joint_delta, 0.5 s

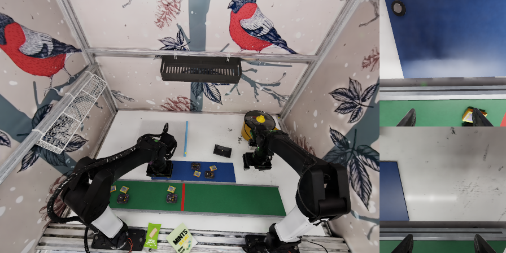R joints 7 98 71 -63 1 7, 299 -267 82, 0 0 -100, 0 -100 0, 64. L joints -29 94 64 -59 1 -29, 249 164 71, 0 -1 -100, -1 -100 1, 62. Camera -82 29 809, 66 2 -75, 4 -100 1

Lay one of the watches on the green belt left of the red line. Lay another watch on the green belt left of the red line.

R500500500500500500501 L430647680461498420501
